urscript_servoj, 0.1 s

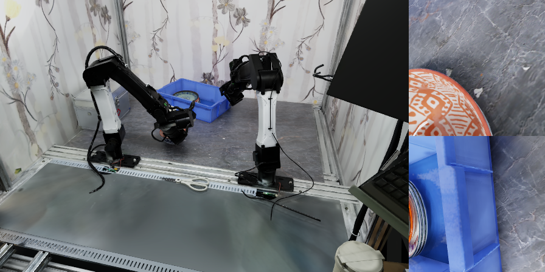R joints 24 105 76 -19 -8 60, 440 -82 122, 53 39 -75, -36 -70 -62, 60. L joints -77 84 37 -28 -41 -35, 166 76 46, 68 -6 -73, -46 -81 -37, 27. Camera -883 -285 732, 83 20 -52, 23 -97 0
servoj([0.4130, 1.8397, 1.3323, -0.3356, -0.1325, 1.0549]) # right
rq_move(93) # right
servoj([-1.3383, 1.4727, 0.6530, -0.4817, -0.7074, -0.6099]) # left
rq_move(183) # left

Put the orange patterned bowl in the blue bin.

servoj([0.3254, 1.6252, 1.1582, -0.2448, -0.2501, 0.9927]) # right
rq_move(0) # right
servoj([-1.3338, 1.4778, 0.6544, -0.4428, -0.6939, -0.5954]) # left
rq_move(255) # left
